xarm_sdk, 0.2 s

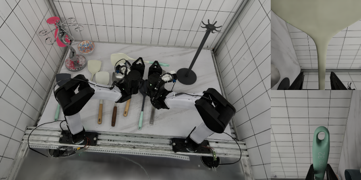R 366 -86 225, 99 -10 -1, -1 -1 -100, 17. L 379 0 217, 99 -15 -2, 2 -3 100, 44. Camera -190 8 867, 51 1 -86, 6 -100 3
right.set_servo_cartesian([366.5, -86.2, 224.5, -90.4, -0.8, -95.8])
right.set_gripper_position(152)
left.set_servo_cartesian([378.7, -0.2, 217.4, 91.4, -1.6, 81.3])
left.set_gripper_position(403)

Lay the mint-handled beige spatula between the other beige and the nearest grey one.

right.set_servo_cartesian([366.5, -86.2, 224.4, -90.4, -0.8, -95.8])
right.set_gripper_position(0)
left.set_servo_cartesian([383.5, -3.1, 225.0, 90.5, -0.7, 81.1])
left.set_gripper_position(358)
